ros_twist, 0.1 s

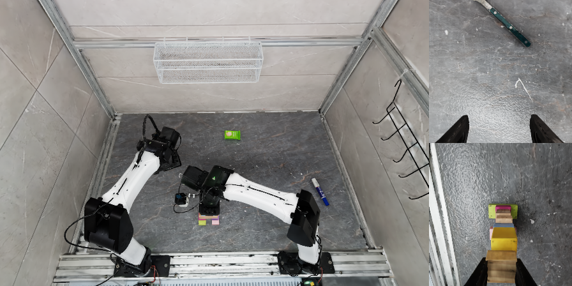R 174 62 141, -1 14 -99, 100 0 -1, 29. L 349 228 149, 31 12 -94, 35 -94 -1, 61. Camera -86 39 964, 55 -1 -83, -2 -100 0

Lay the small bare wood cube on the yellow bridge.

right_twist: {linear: {x: 0.000, y: 0.000, z: 0.000}, angular: {x: 0.00, y: 0.00, z: 0.00}}
right_gripper: {position: 0.007}
left_twist: {linear: {x: 0.000, y: 0.000, z: 0.000}, angular: {x: 0.00, y: 0.00, z: 0.00}}
left_gripper: {position: 0.060}
